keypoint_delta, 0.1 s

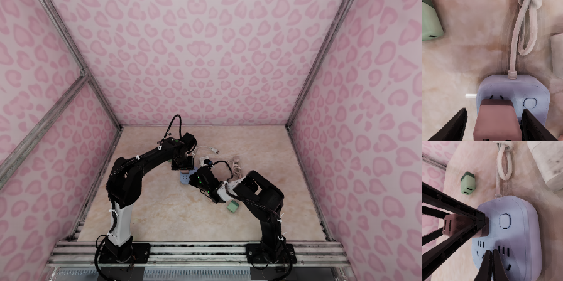R -108 848 453, -61 54 59, 68 73 3, 0. L -149 829 495, 0 99 16, 100 0 1, 64. Camera 891, -1 77 64, 100 1 0

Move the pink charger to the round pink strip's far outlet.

R500500500499500500499500500 L500501500500501498500500498
